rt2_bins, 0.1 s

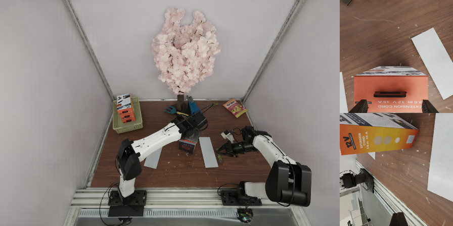R 205 -199 141, 5 80 -60, 3 -60 -80, 1. L 286 -41 200, 43 -18 -89, -40 -92 -1, 61. Camera -120 59 887, 64 2 -77, 0 -100 -2

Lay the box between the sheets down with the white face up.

0 128 128 128 128 128 128 249 129 128 126 128 128 128 88
